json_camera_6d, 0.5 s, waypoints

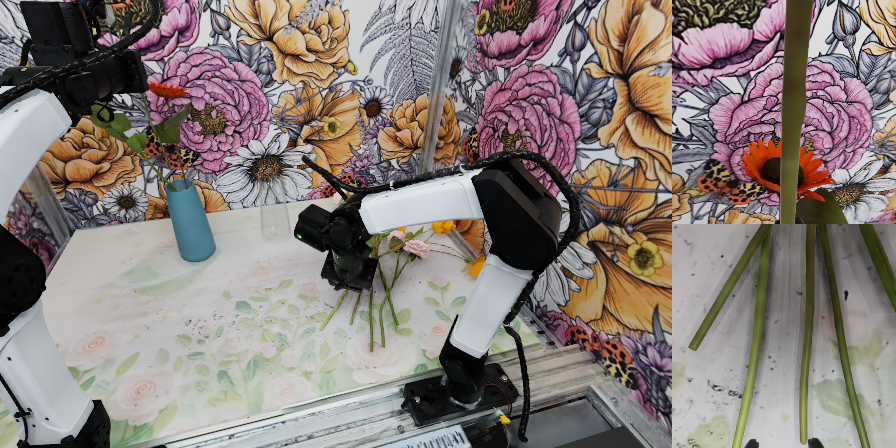R 33 132 760, 7 53 85, 95 21 -22, 23. L -382 -295 658, -5 -50 86, 100 -6 2, 3. Camera 633, 0 -82 -57
{"right": {"position": [0.033, 0.132, 0.760], "rotation": [0.296, -0.823, 0.484, 0.952, 0.215, -0.217], "gripper": 0.023}, "left": {"position": [-0.382, -0.295, 0.658], "rotation": [-0.044, -0.861, -0.506, 0.998, -0.064, 0.023], "gripper": 0.003}}

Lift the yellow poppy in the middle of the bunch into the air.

{"right": {"position": [0.044, 0.142, 0.765], "rotation": [0.295, -0.819, 0.493, 0.947, 0.180, -0.267], "gripper": 0.024}, "left": {"position": [-0.382, -0.295, 0.658], "rotation": [-0.043, -0.861, -0.506, 0.998, -0.064, 0.024], "gripper": 0.000}}
